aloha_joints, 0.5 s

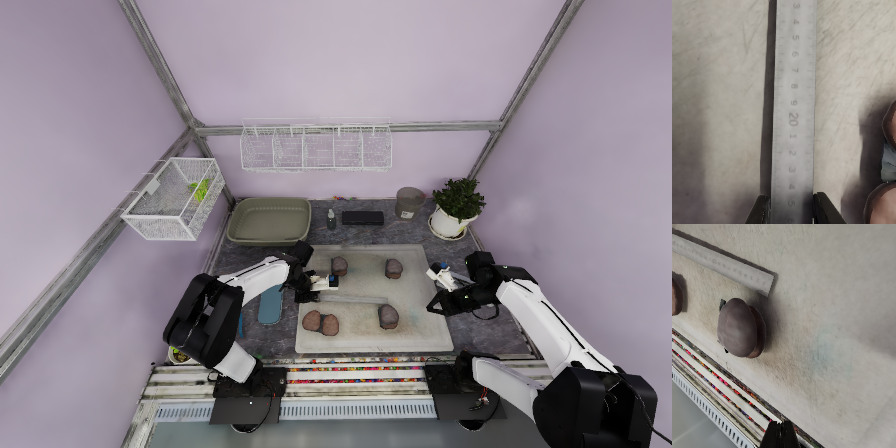R joints -7 67 45 -71 -33 -23, 169 -233 116, 4 55 -84, 26 -81 -52, 0. L joints -24 94 52 -40 22 63, 243 124 38, -5 -40 -92, -100 0 5, 24. Camera -52 57 795, 63 0 -77, -1 -100 -1
[-0.423, 1.646, 0.912, -0.698, 0.376, 1.107, 0.27, -0.128, 1.162, 0.785, -1.239, -0.583, -0.399, 0.00]

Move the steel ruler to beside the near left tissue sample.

[-0.418, 1.638, 0.931, -0.701, 0.393, 1.121, 0.11, -0.128, 1.162, 0.785, -1.239, -0.583, -0.399, 0.00]
